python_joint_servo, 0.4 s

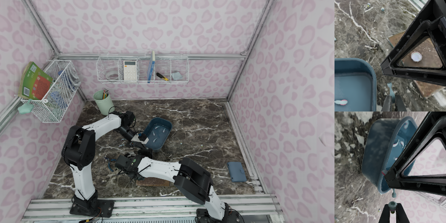R joints 71 119 89 -50 57 -24, 268 47 107, 82 -18 -54, 56 10 82, 9. L joints -16 114 83 -68 48 101, 287 88 97, -32 -69 -65, -91 41 1, 8. Camera -91 -70 877, 64 5 -76, 7 -100 0
right.servo_j([1.241, 2.078, 1.549, -0.866, 0.999, -0.423])
right.gripper.move(0.009)
left.servo_j([-0.282, 1.983, 1.449, -1.188, 0.840, 1.767])
left.gripper.move(0.008)

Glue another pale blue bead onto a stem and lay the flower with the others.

right.servo_j([1.238, 2.102, 1.591, -0.880, 1.000, -0.422])
right.gripper.move(0.000)
left.servo_j([-0.282, 1.983, 1.449, -1.185, 0.840, 1.767])
left.gripper.move(0.000)
